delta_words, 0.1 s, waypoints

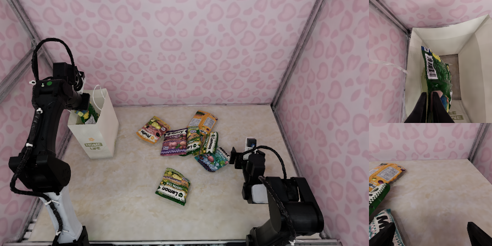R 256 789 500, 7 32 94, 100 -1 -7, 93. L -438 602 608, -21 81 54, 97 23 3, 11. Camera 880, -1 77 64, 100 1 0

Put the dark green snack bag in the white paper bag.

R right 0 L right 7 down 56 away 10 tipnear 5 cw 1 tipright 1 close 3
